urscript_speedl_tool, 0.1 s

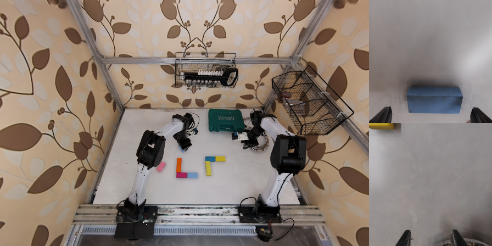R 360 817 493, -21 98 0, 1 1 100, 40. L -24 851 515, 1 100 1, 54 1 -84, 81. Camera 889, -1 77 63, 100 1 0

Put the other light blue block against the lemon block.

speedl(in_tool([0.000, 0.000, 0.000, 0.00, 0.00, 0.00]), a=5) # right
rq_move(146) # right
speedl(in_tool([0.003, 0.001, 0.028, 0.00, 0.00, 0.00]), a=5) # left
rq_move(31) # left
